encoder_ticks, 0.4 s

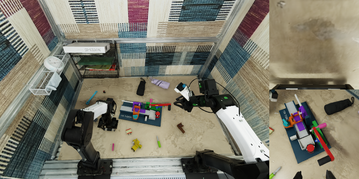R joints 8 67 71 -55 -31 -33, 282 -176 265, 44 58 -68, 79 -62 -2, 32. L joints -13 98 55 -56 1 -7, 231 248 19, -17 1 -99, -9 -100 0, 77. Camera -109 69 863, 63 0 -78, -2 -100 -1
2141,2813,2854,1420,1695,1677,32,1895,3159,2669,1415,2063,1966,77

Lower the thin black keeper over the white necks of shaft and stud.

2141,2813,2854,1420,1695,1677,32,1845,3094,2702,1504,1999,1962,73
